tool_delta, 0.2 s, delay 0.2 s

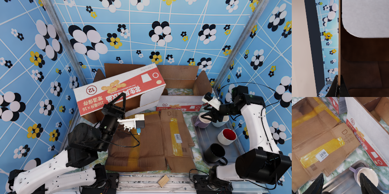R 330 621 414, -58 74 34, 52 1 85, 58. L -83 384 326, 34 -28 90, -8 94 32, 3. Camera 886, 1 76 64, 100 -1 0

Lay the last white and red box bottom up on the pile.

R500500500500500500501 L606545493535550499497
